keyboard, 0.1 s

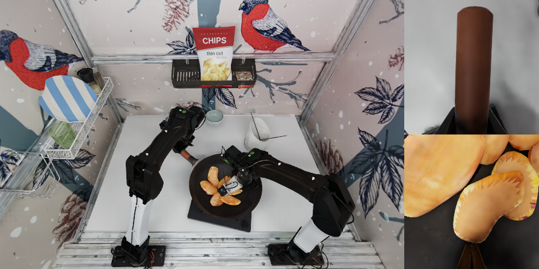R 167 782 368, 7 99 15, -46 -10 88, 0. L -115 701 510, -29 94 20, 60 2 80, 31. Camera 884, -1 77 64, 100 1 0

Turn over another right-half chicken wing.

R> a5 r2 s6 k1 e5 j1 z40 L> x7
